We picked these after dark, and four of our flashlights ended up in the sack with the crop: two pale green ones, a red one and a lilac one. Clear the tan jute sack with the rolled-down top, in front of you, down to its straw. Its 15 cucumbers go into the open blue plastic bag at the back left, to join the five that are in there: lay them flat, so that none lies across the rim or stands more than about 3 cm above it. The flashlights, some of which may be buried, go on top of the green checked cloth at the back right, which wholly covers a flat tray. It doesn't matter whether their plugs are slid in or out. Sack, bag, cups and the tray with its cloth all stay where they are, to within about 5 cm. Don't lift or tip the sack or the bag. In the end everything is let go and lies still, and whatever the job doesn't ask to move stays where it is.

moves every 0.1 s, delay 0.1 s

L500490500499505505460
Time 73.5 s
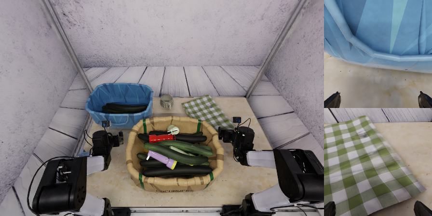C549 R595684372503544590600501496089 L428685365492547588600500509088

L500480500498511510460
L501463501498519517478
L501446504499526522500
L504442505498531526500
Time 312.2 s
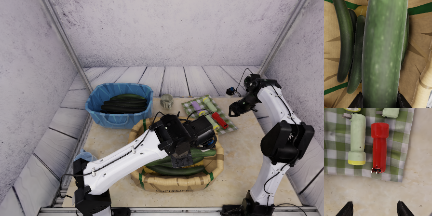C549 R598662381488597522589501545048 L517638312514595528518525405034

L502497501
L501498500
hold
hold
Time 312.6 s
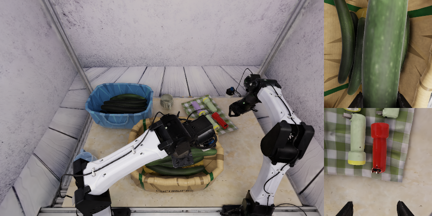C549 R598662381488597522589501545048 L518638312515595528518525405034

hold
hold
L493499508501501500500
L488499516503501500500
L477499531505502500500
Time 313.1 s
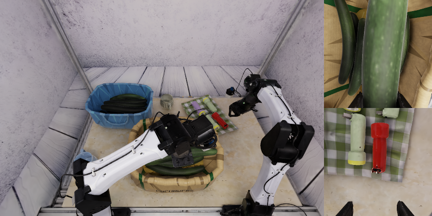C549 R598662381488597522589501545048 L518638313515595529518526405034

L466500542507503500500
L457499553509504501500
L455498559511507500500
L458497563512509500500
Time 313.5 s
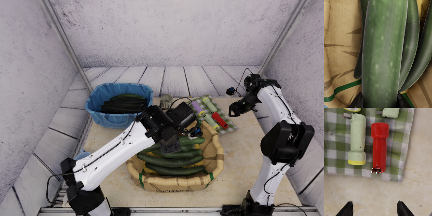C549 R598662381488597522589501545048 L506638327514593534519532407034

L461498564513511499500
L464499564513512499500
L466499565513513498500
L468498565514513497500
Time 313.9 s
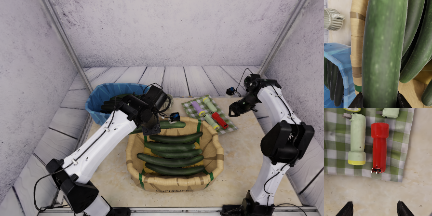C549 R598662381488597522589501545048 L488639348512590543515541410034

L470499568515514497500
L472504570514514497500
L473509573513514497500
L474513576513514497500
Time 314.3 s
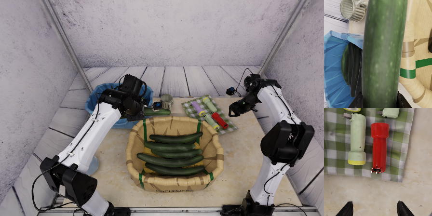C549 R598662381488597522589501545048 L472639367513584552510551415034

L475509577514514496500
L475501579517514495500
L475493581520514494500
L475489581522513494500
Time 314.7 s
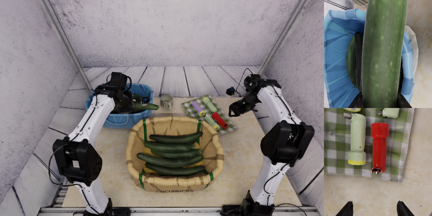C549 R598662381488597522589501545048 L457649387514583554505553416034

L474491580522513494500
L476494577521513495500
L477497575520514495500
L484501567517513495500
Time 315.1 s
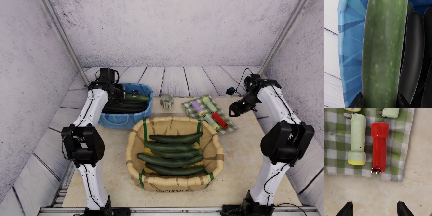C549 R598662381488597522589501545048 L442653408516577562501563422034

L491503559514511494500
L502511547511510494500
L510519537509510493500
L515525526506509493500
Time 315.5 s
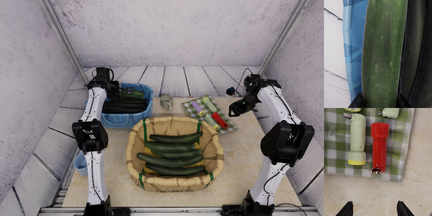C549 R598662381488597522589501545048 L433661425517572567499568427034

L517526524506509493500
L516518523508508494500
L516509523509507494500
L516501521510507494500
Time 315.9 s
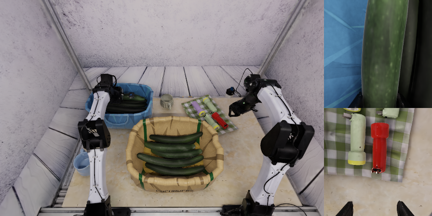C549 R598662381488597522589501545048 L434675428519576563499564423035

L517503519508507494500
L516504517508507494500
L517505516507507494500
L516504513506507494500
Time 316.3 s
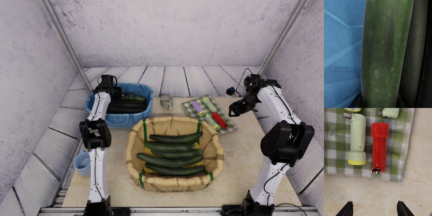C549 R598662381488597522589501545048 L433676431519574564498566425035

L516503512506507494500
L516502511506507494500
L516502510505507494500
L516502510505507494500
